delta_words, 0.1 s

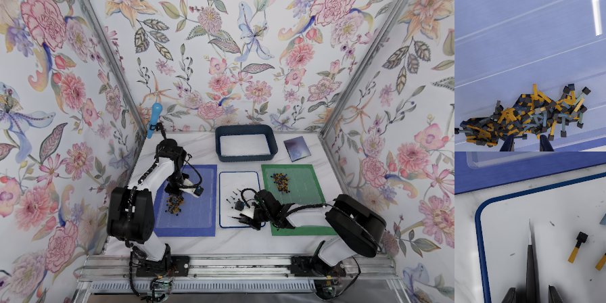R 76 853 325, -68 72 15, 22 1 97, 24. L -202 782 415, 0 100 0, -33 0 -95, 20. Camera 873, 1 76 64, 100 -1 0

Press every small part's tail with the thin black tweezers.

R right 1 down 3 near 1 tipright 1 close 1 L right 0 tipaway 0 open 1
